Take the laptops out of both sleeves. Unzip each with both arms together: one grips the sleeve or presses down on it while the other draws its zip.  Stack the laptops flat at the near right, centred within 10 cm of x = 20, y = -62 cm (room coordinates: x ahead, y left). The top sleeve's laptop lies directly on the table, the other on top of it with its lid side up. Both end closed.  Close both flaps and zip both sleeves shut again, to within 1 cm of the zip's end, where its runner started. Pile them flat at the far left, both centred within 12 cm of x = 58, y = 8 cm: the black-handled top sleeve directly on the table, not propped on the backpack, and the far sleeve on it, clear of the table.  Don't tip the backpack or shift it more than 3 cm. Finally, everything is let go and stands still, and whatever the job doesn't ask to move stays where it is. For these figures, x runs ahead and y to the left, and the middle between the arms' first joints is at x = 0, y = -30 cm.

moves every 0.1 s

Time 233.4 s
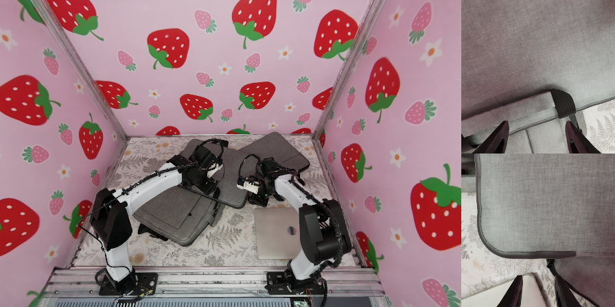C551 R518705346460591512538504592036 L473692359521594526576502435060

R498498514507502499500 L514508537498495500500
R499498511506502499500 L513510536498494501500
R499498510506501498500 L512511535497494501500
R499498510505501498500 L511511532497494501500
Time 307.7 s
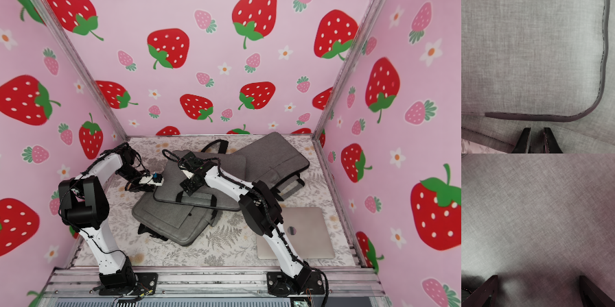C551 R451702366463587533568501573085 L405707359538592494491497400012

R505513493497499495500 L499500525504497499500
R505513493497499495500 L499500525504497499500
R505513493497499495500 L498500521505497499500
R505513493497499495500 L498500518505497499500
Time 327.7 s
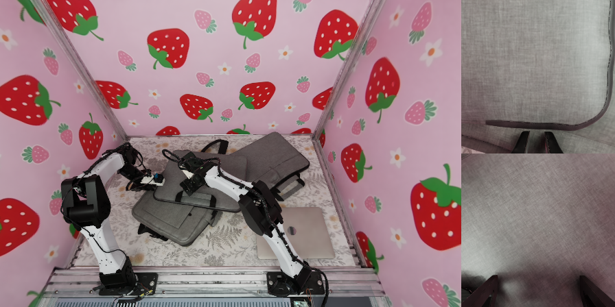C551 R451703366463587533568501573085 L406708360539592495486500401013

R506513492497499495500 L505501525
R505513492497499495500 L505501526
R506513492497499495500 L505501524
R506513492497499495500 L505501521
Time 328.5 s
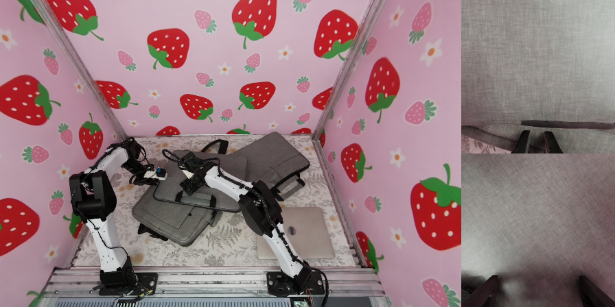C551 R451703366463587533568501573085 L407708367538592494485500401013

R506513492497499495500 L506501520
R506513492497499495500 L506501518
R506513492497499495500 L505501515
R506513491497499495500 L505501513
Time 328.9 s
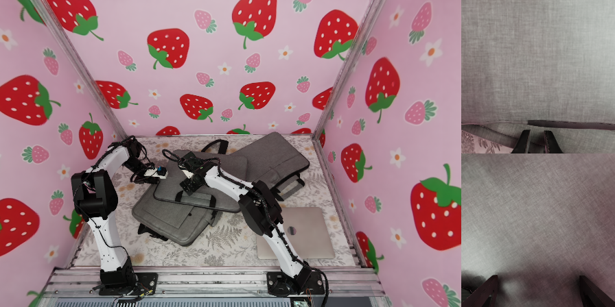C551 R451702366463587533568501573085 L407708369538592494485499401012

R506513491496499495500 L505502513
R506513491496499495500 L505502513
R506513491496499495500 L505502513
R506513491496499494500 L505502511
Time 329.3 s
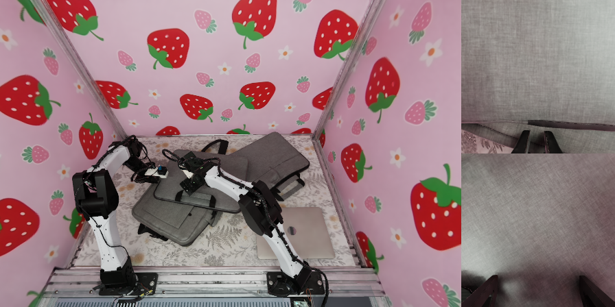C551 R451702366463587534569501573085 L408708370538592494485499401012

R506513491496499494500 L504501509
R506513491496499495500 L503501506
R505513490496499495500 L503501505
R505513490496499495500 L503501504
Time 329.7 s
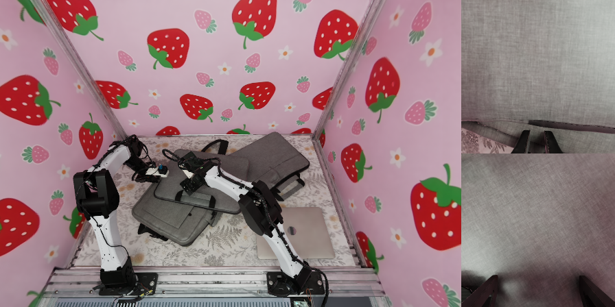C551 R451702366463587534569501572085 L408708371538592494486499401012

R505513490496499495500 L502501503
R505513490496499495500 L502501503
R505513490496499495500 L502501503
R505513490496499495500 L502501503
R505513490496499495500 L502501502
R505513490496499495500 L501500501
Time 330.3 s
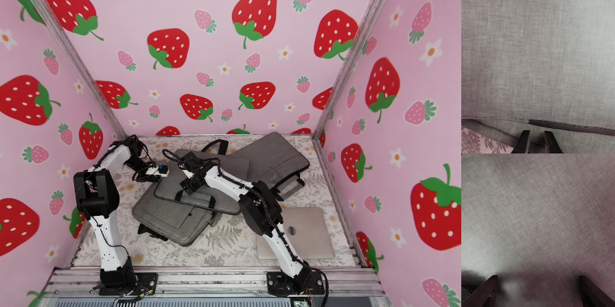C551 R451702366464587534569500572085 L408708372538592495487500401012

R505513490496499495500 L501501500
R505513490496499495500
R505513490496499495500
R505513490496499495500
R505513490496499495500
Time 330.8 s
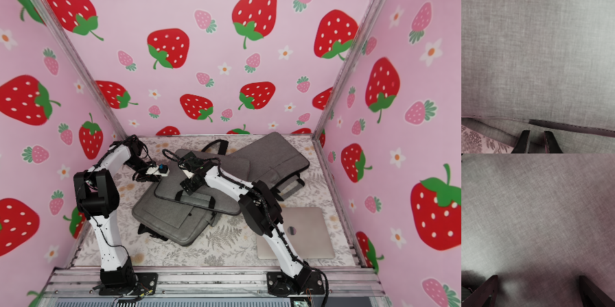C551 R452702366464587534569500572085 L409708372539592496487501401012

R510499490497500497460 L500500499499501501490
R515485491499500499460
R522478494500502499460 L499501498
R527478494497509499460 L498501498
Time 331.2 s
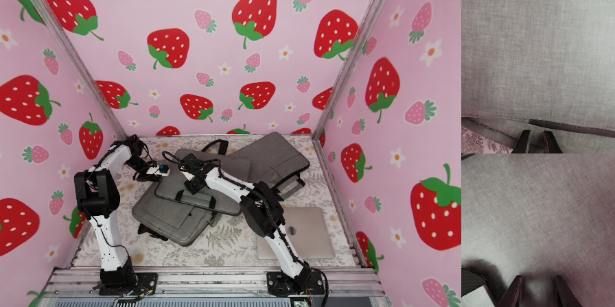C551 R452702363463588531568502574027 L409708372539592496487501401012

R530479495495516500463 L497501498
R533479493493522501484 L497501497
R536478490492525501500 L497501497
R539478484492527501500 L497501497
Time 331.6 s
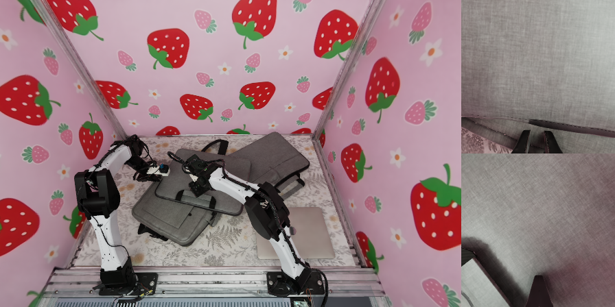C551 R460703358469591528578508562000 L410708372539592496487501401012

R538478480492528501500 L497501497
R537478476492528501500 L497501498
R534477474492528502500 L497501498
R532477472493528502500 L497501499
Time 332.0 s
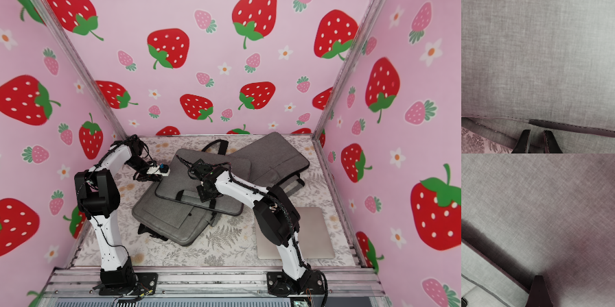C551 R471703349478595523591512540000 L410708373540592496487501401012

R530476471493528502500 L497501499
R526476470494528503500 L497501499
R522475470494528504500 L497502498
R518475473495528504500 L497502498
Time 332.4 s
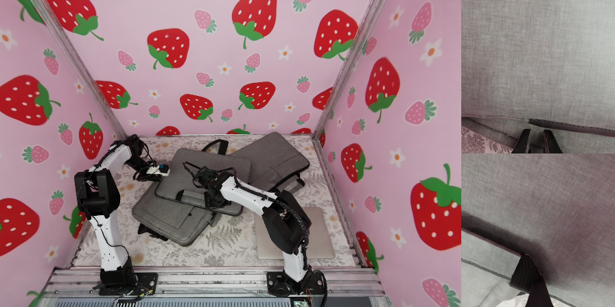C551 R480704338487598515598511514000 L410708373540592496487501401012

R514474476495527505500 L497502498
R508474481496527506500 L497502499
R504473485496527507500 L497502499
R498480492499522508500 L497502499
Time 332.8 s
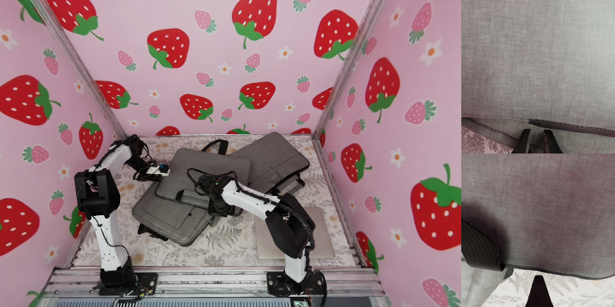C551 R486705330494600507599507492000 L410708373540592496487501401012

R492485499503516509500 L497502499
R488492503506510510500 L498502499
R484496509508507511500 L498502499
R482490520510505512500 L498502499
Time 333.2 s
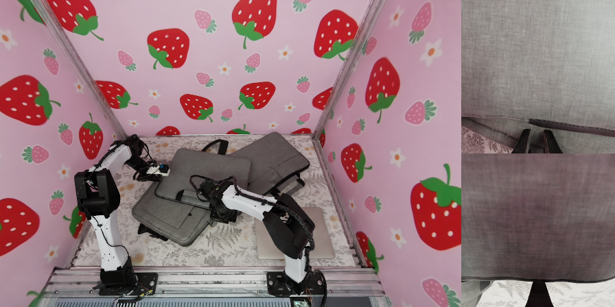C551 R489711324498600501598502480000 L410708372539592496487501401012

R481483530511503513500 L498501499
R484478539512498512500 L496501495500496500490
R488477543512493510500 L493501490500491500490
R489475548512488509500 L491499486500487500490
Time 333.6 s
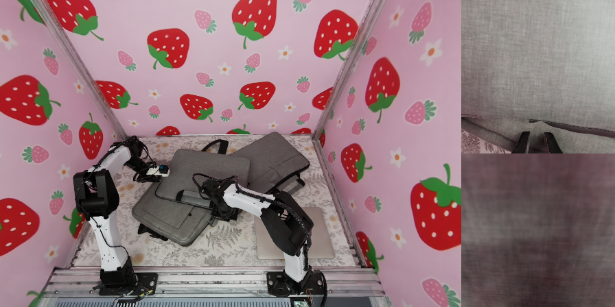C551 R490713327497600501598503481000 L409709372540592497489501401012

R486472551513485509500 L489498485500485501490
R485471551514483509500 L488497486501484500490
R485471552514483508500 L487497487501483500490
R484471553514482508500 L486497487501483501490
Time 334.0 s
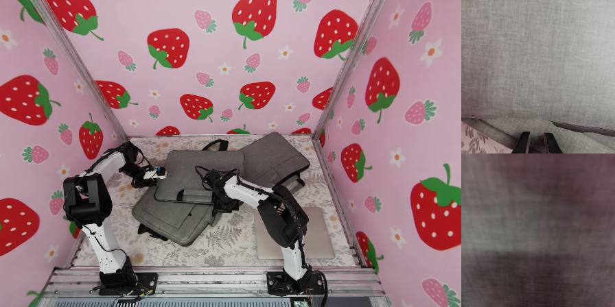C551 R490714337497600502600503498000 L406709366540592503506500400012

R484471553514482507500 L486497488501483501490
R483471553514482507500 L485497488501483501490
R482471554514483507500 L485497488501482501490
R480470555514483507500 L484497488501482501490
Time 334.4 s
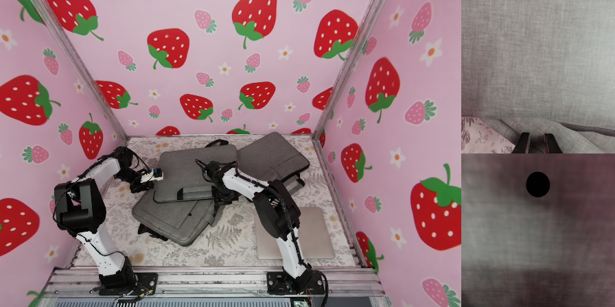C551 R489714346497600502599503515000 L404709362539592509522500402012

R480470555514483507500 L484497487501482501490
R479470554514482506500 L484497487501482501490
R479470553513482506500 L484497486501482501490
R478469550513484506500 L485497487500483502490
